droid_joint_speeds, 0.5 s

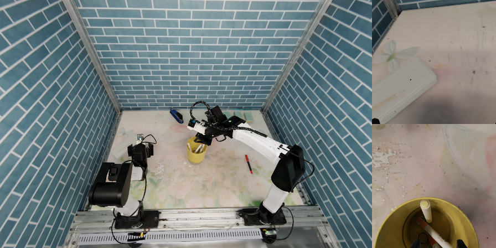R joints 36 103 92 -45 -19 -29, 338 10 201, 23 57 -79, 94 -34 3, 29. L joints -3 89 20 45 -17 3, 373 336 88, 88 25 -39, 20 -96 -18, 93. Camera -121 89 876, 64 -3 -77, -2 -100 1

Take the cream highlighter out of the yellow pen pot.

[0.09, 0.24, -0.09, 0.25, 0.08, 0.09, 0.67, 0.00, 0.00, 0.00, 0.00, 0.00, 0.00, 0.00]
